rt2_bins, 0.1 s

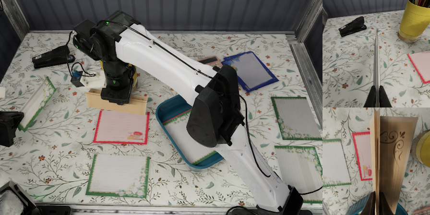R 284 88 150, 8 9 -99, 99 -10 7, 5. L 234 359 143, 83 -23 -50, -26 -97 1, 4. Camera -129 -41 704, 57 3 -82, 2 -100 -2

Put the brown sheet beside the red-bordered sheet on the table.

0 129 128 116 123 131 128 254 128 128 128 128 128 128 255
